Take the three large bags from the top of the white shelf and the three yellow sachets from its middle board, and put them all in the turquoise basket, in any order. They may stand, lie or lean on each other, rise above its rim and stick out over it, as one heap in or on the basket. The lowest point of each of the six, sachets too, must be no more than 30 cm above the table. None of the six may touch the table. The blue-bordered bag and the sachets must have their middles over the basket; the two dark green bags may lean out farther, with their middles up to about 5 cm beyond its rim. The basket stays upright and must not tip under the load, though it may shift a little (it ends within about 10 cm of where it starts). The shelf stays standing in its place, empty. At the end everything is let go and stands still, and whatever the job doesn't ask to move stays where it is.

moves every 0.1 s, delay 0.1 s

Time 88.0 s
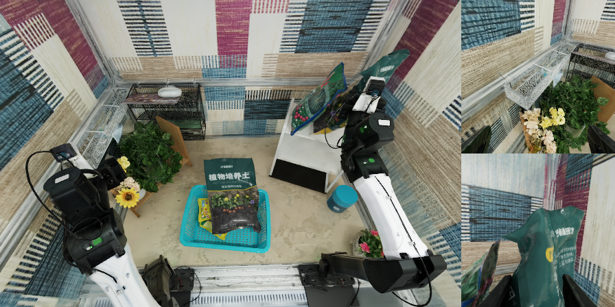C552 R601586381536469588591492459053 L404608326445521581583500556094

R499495500502498501490
R499496500
R499496499
R499496499
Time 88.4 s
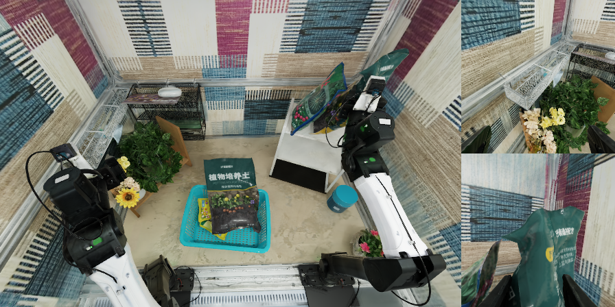C552 R601586381536469588591492460053 L404608326445521581583500556094

R498496499
R498496499
R499496498
R500497498
R500497498
R499497498
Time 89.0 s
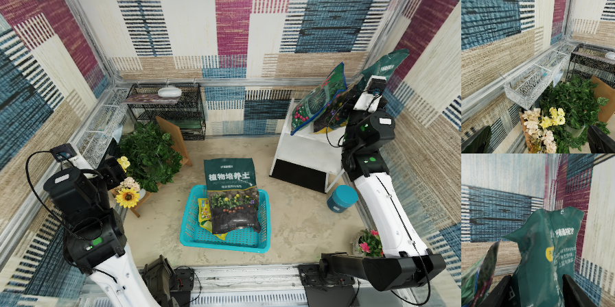C552 R601586381536469588591493460053 L404608326445521581583500556094

R499497498
R499497498
R500497498
R500497498
R500497498
R499497498
R499497498
R500497498
R500497498
R500497498
R500498498
R500498498
R500498498
R504495494
R508491490
R514484482
R518477474
R517468465502502500490
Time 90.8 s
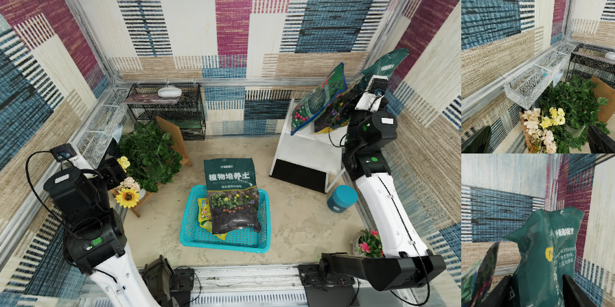C552 R602586382533470589593493463053 L404608326445521581583500556094

R515460456503503500490
R509454447504504500490
R504447440507504500490
R500447424510502502490
